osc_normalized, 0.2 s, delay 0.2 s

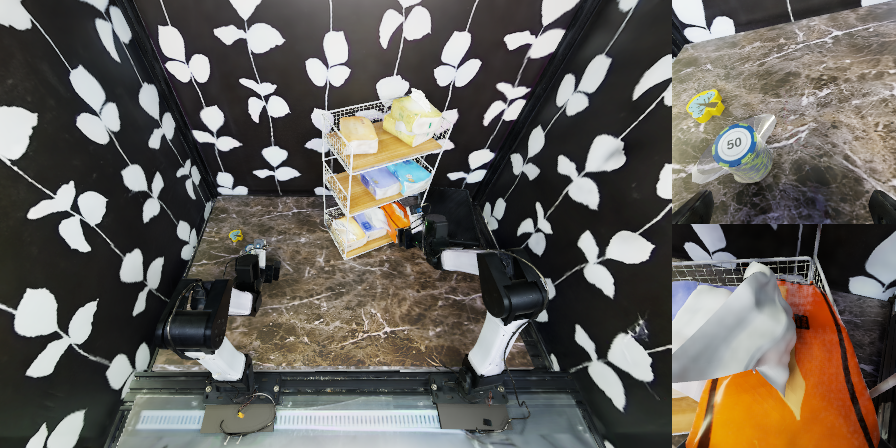R 494 -200 96, 83 27 -49, 31 -95 -1, 74. L 379 314 60, 87 8 -48, -1 -98 -18, 95. Camera -128 66 870, 64 -1 -77, 0 -100 1

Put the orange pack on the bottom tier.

[0.003, -0.001, 0.010, 0.001, -0.005, 0.001, -0.83, 0.000, 0.000, 0.000, 0.000, 0.000, 0.000, -1.00]
